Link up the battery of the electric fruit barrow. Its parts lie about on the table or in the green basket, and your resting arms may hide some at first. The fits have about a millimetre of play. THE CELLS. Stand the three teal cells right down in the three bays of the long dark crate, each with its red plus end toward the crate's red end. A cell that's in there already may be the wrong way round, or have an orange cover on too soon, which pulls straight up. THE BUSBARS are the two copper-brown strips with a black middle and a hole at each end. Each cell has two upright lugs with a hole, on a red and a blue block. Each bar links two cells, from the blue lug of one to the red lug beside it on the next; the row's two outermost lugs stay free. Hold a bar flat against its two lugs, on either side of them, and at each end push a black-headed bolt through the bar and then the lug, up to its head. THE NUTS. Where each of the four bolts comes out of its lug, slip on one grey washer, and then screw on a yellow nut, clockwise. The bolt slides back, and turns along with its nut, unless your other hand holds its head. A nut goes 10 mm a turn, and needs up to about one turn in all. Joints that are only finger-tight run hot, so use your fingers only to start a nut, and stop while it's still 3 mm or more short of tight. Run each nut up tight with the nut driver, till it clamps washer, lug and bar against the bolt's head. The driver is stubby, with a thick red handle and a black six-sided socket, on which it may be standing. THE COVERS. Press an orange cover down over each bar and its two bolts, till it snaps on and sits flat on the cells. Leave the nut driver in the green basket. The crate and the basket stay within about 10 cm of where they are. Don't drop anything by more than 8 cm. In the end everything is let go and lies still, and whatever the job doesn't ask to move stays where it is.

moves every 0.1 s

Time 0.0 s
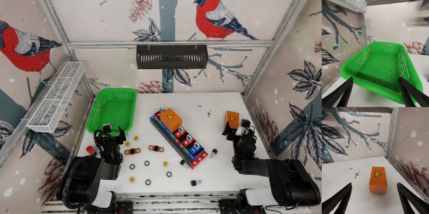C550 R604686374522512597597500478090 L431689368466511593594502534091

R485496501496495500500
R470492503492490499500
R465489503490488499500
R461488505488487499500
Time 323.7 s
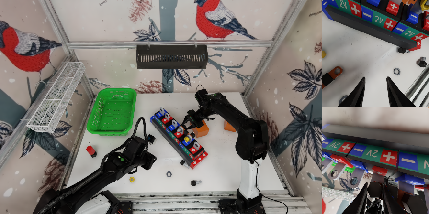C550 R531690369437576487554531422026 L489701332544580541583482446042

R497501498 L466515472477482510500
R497501498 L465514472478482510500
R497501498 L466513472479482511500
R497501498 L465513471479481512500
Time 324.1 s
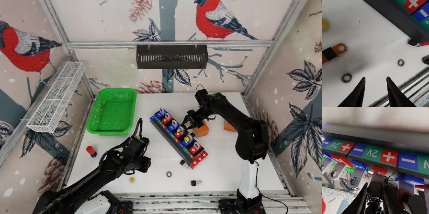C550 R531690369437576487554531422026 L482704326533589531590480462042

R497501498 L465513471479481513500
R497501498 L464514470479480513500
R497501498 L465514471481481514500
R497501498 L468512473483483513500
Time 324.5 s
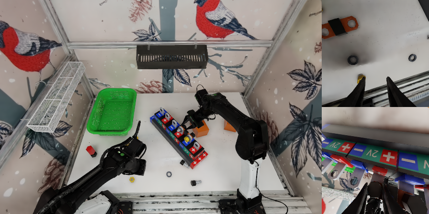C550 R531690369437576487554531422026 L474708319517597517598486485042

R497501498 L472509477486486512500
R497501498 L475507480488488510500
R497501498 L478505483490490509500
R497501498 L481504484492491508500
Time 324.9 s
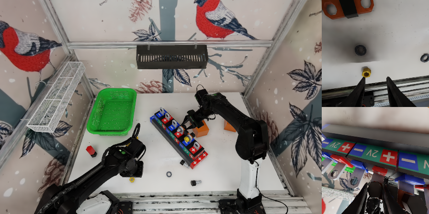C550 R531690369437576487554531422026 L469710315509599508600492497042

R497501498 L483503485493493508500
R497501498 L483503486493493507500
R497501498 L483503486493494507500
R497501498 L484503487493494507500
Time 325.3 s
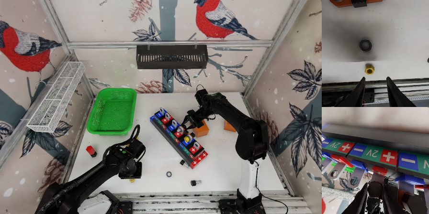C550 R531690369437576487554531422026 L467711313505600504600495503042

R497501498 L486502489495496506500
R497501498 L488501490496497505500
R497501498 L489500492497498504500
R497501498 L490500492497499504500
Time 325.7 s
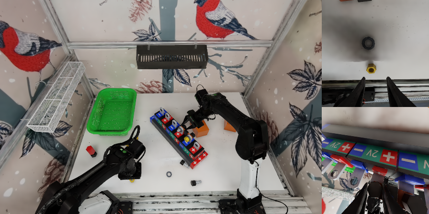C550 R531690369437576487554531422026 L466711312503600502600497505042

R497501498 L490500493497499504500
R497501498 L490500493498499504500
R497501498 L492500494498499503500
R497501498 L494500496
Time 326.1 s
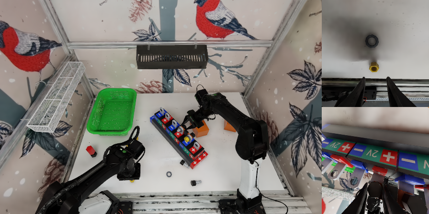C550 R531690369437576487554531422026 L464711311500600500600500506042

R497501498 L497500497
R497501498 L498500498
R497501498
R497501498
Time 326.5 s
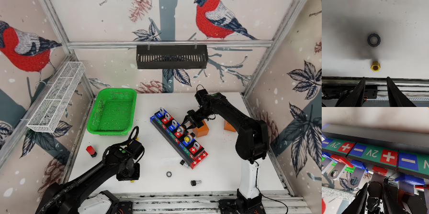C550 R531690369437576487554531422026 L464711310500600500600500506042

R497501498
R497501498
R497501498
R497501498
R497501498
R497501498 L501504500500509500500
R497501498 L501507501500517499500
R497501498 L502509502500524499500
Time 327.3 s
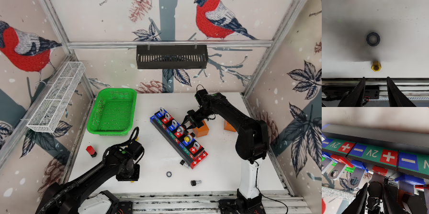C550 R531690369437576487554531422026 L463712310499600499600501499042

R497501498 L503509502500528499500
R497501498 L504511503500529499500
R497501498 L504513503500530499500
R497501498 L504515503500523498500
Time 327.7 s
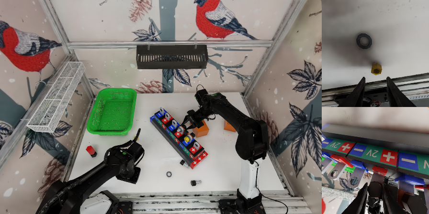C550 R531690369437576487554531422026 L463715309499600499597501474042

R497501498 L504515503501517498500
R497501498 L504513504501511498500
R497501498 L505509505501507498500
R497501498 L505508505501504498500
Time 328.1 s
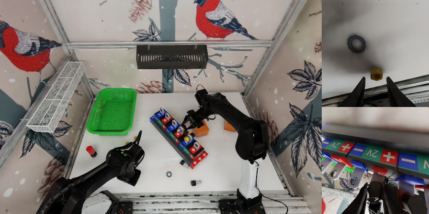C550 R531690369437576487554531422026 L463719309499600499593501464042

R497501498 L505509505501502498500
R497501498 L504511503
R497501498 L504511503
R497501498 L504508503
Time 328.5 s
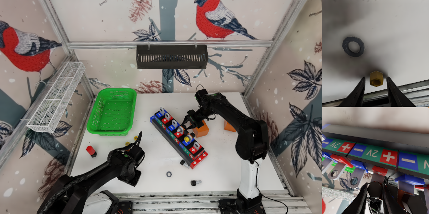C550 R531690369437576487554531422026 L463721309499600499593501463042

R497501498 L504505504
R497501498 L504502504
R497501498 L503502503
R497501498 L503502502
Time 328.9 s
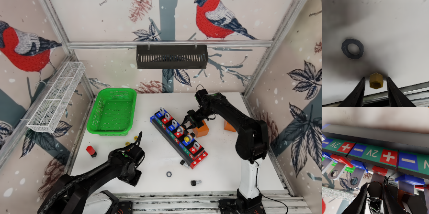C550 R531690369437576487554531422026 L463722310499600500593500463042

R497501498 L503502502
R497501498 L503501501
R497501498 L502501501
R497501498 L502501500
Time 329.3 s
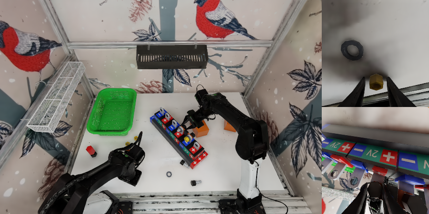C550 R531690369437576487554531422026 L463722310499600500593500463042

R497501498 L502501500499501499460
R497501498 L501501499499501499460
R497501498 L500501499499500500478
R497501498 L500501499500500500478
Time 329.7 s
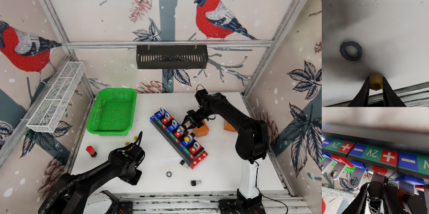C550 R531690369437576487554531422026 L464722310500600499592500462024

R497501498 L500501499500500500478
R497501498 L499501499
R497501498
R497501498
R497501498
R497501498
R497501498
R497501498
R497501498
R497501498 L501487499500498500490
R497501498 L502473500501497499490
R497501498 L510468507505491494490
R497501498 L517468514509486490490
R497501498 L519477515510482487490
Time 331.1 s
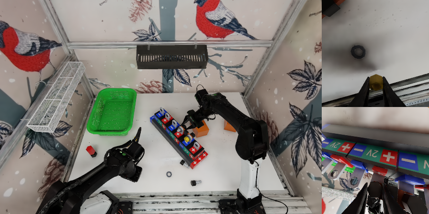C550 R531690369437576487554531422026 L466715313505600506595497469024

R497501498 L521482515509480486490
R497501498 L524482519510479483490
R497501498 L526482522511478481490
R497501498 L527483523511478480490
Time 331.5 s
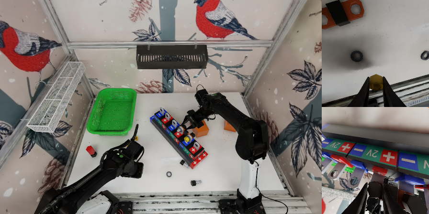C550 R531690369437576487554531422026 L471712317516597516598486486024

R497501498 L527484522510479479490
R497501498 L527484521509480478490
R497501498 L528483522509480477490
R497501498 L529481524509481476490
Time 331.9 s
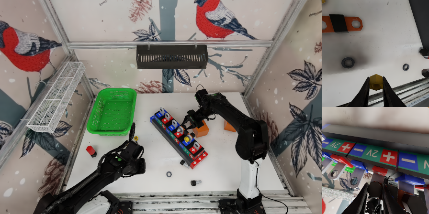C550 R531690369437576487554531422026 L477710322528592528595470503024

R497501498 L530480524508481475490
R497501498 L530479525508482474490
R497501498 L530477525508483473490
R497501498 L530475526508484472490
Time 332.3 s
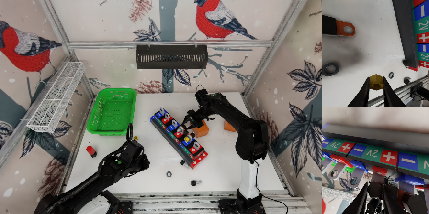C550 R531690369437576487554531422026 L483708328540584538586451517024

R497501498 L531473526508484471490
R497501498 L531472527507485470490
R497501498 L532472527507486469490
R497501498 L532471527506487469490
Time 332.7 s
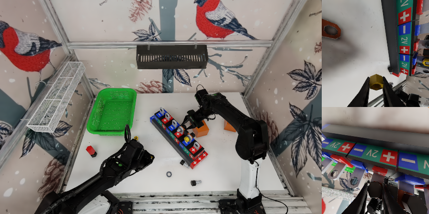C550 R531690369437576487554531422026 L489705334551572547569433527024

R497501498 L532471526506488468490
R497501498 L532468526506490467490
R497501498 L532466526506491467490
R497501498 L532463526506492466490
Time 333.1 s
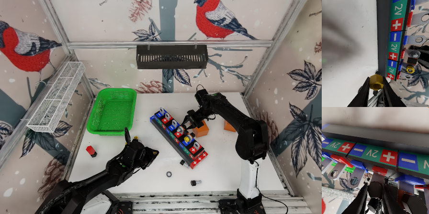C550 R531690369437576487554531422026 L496704340561558554548419534024

R497501498 L532461526506493465490
R497501498 L532460525506494465490
R497501498 L532459524506496464490
R497501498 L532456523506497464490
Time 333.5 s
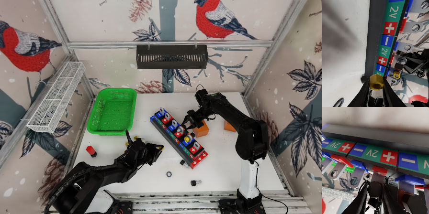C550 R531690369437576487554531422026 L503702347569542559523410538024

R497500498 L531455522506498463490
R497501498 L530452521506499463490
R497501498 L530450521507501463490
R497501498 L525450516508501470490
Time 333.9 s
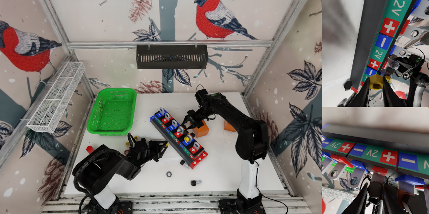C550 R531690369437576487554531422026 L509700352575526561498409541024

R497501498 L524449515510502474490
R497501498 L521453512509503478490
R497501498 L520461512507503481490
R497501498 L515469507506503485490
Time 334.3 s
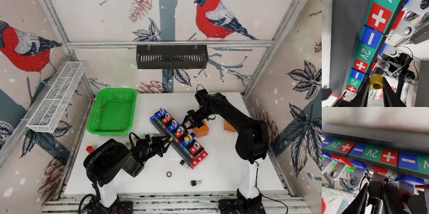C550 R531690369437576487554531422026 L514694357578512562484409538024

R497501498 L513472505506502488490
R497501498 L513475505506502491490
R497501498 L514477506506502492490
R497501498 L513478507505501493490
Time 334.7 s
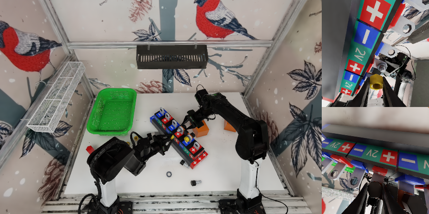C550 R531690369437576487554531422026 L516692358578508561480409537024

R497501498 L513480507505501494490
R497501498 L512481506504501494490
R497501498 L510483505504501495490
R497501498 L507485503503500495490
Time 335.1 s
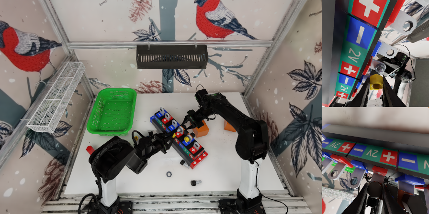C550 R531690369437576487554531422026 L518691360579506561479409536024

R497501498 L506486502503500495490
R497501498 L506486501503500495490
R497501498 L505486502503500496490
R497501498 L505485502504500495490
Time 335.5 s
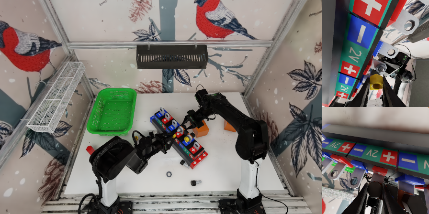C550 R531690369437576487554531422026 L519691360579506561479409537024

R497501498 L504485502504500496490
R497501498 L502488502503500497490
R497501498 L501493501
R497500498 L500496500
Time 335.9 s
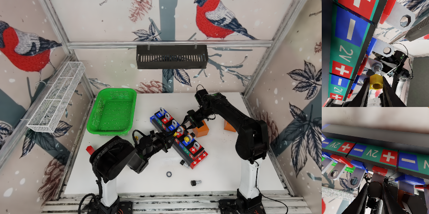C550 R531690369437576487554531422026 L520688360579503561477409535024

R497501498 L500497500
R497501498 L500498500
R497501498
R497501498
R497501498
R497501498
R497501498
R497501498
R497501498
R497501498
R497501498 L502498502
R497501498 L504498504
R497501498 L504499504
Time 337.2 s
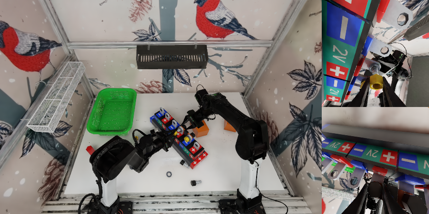C550 R531690369437576487554531422026 L520686361579501561475409533024

R497501498 L505502504499500500490
R497501498 L505506504
R497501498 L505508504
R497501498 L503511503
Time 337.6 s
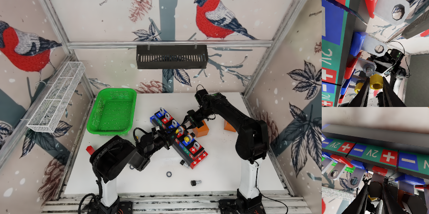C550 R531690369437576487554531422026 L522684362580497561474409531024

R497501498 L501515501497499502490
R497501498 L500516501496500502490
R497501498 L500516501496500502490
R497501498 L500514501497500502490
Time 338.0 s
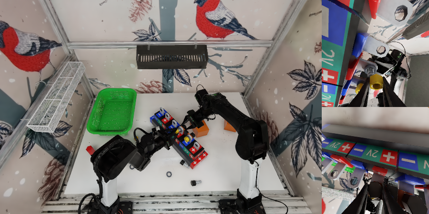C550 R531690369437576487554531422026 L522685362579499561474409532024

R497501498 L500511500498500502490
R497501498 L499507500
R497501498 L499503500
R497500498 L499502500
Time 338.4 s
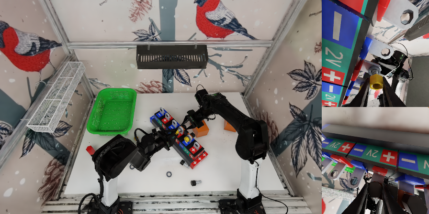C550 R531690369437576487554531422026 L522687363579500561475409533024

R497501498 L499502500
R497501498
R497501498
R497501498
R497501498
R497501498
R497501498 L501500500503500503490
R497501498 L504500503507500505490
R497500498 L507500505510500508490
R497501498 L509500508511499509490
R497501498 L511497508513500509490
